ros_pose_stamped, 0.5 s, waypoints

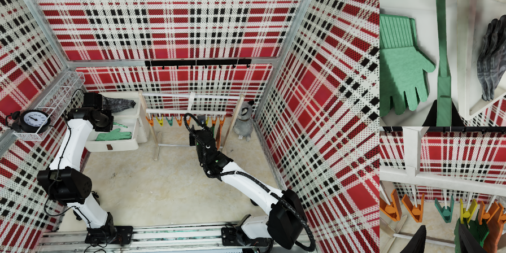R 385 -96 316, 98 12 -16, 12 -99 0, 41. L 445 351 274, 59 10 -80, 81 -4 59, 8. Camera -122 -62 885, 67 1 -75, 1 -100 0
right_pose: {position: {x: 0.3852, y: -0.0956, z: 0.3159}, orientation: {x: -0.759, y: -0.048, z: -0.648, w: 0.038}}
right_gripper: {position: 0.0408}
left_pose: {position: {x: 0.4446, y: 0.3512, z: 0.2739}, orientation: {x: 0.673, y: 0.669, z: 0.256, w: 0.182}}
left_gripper: {position: 0.0082}

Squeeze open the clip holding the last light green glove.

right_pose: {position: {x: 0.3848, y: -0.0959, z: 0.3158}, orientation: {x: -0.760, y: -0.048, z: -0.648, w: 0.039}}
right_gripper: {position: 0.0420}
left_pose: {position: {x: 0.4560, y: 0.3528, z: 0.2435}, orientation: {x: 0.681, y: 0.674, z: 0.233, w: 0.165}}
left_gripper: {position: 0.0000}
